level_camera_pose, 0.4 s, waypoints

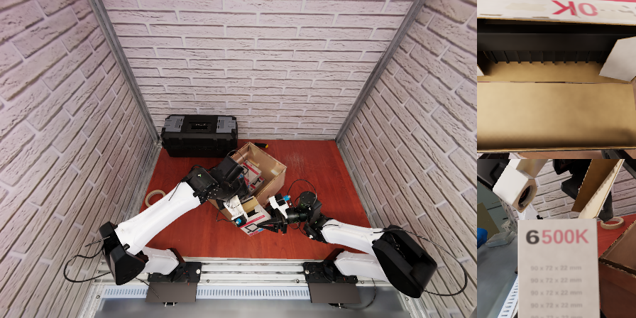R 90 697 271, -99 7 -12, -10 25 96, 37. L 10 649 344, 41 86 30, -83 49 -27, 77. Camera 893, 1 78 63, 100 -2 0
R522674318401507488490525596037 L502662336541586530417549473077

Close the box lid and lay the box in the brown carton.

R522674318401507488490525596035 L504658326544585529418551475077
